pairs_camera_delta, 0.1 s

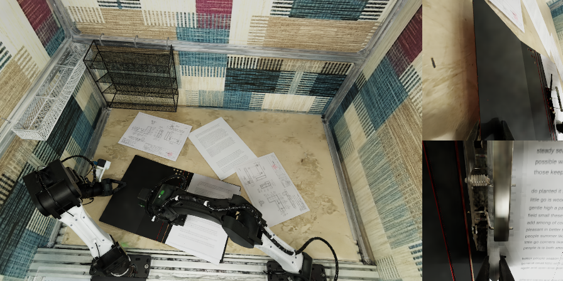R -134 300 937, 2 49 87, 95 25 -17, 8. L -370 183 1008, 75 -6 66, 64 -18 -75, 18. Camera 967, 3 -57 -82

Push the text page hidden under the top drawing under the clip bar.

R: position x=+1 y=+3 z=+5 rotation rx=+0.1 ry=-0.2 rz=-0.2 grip=-8 | L: grip=-4
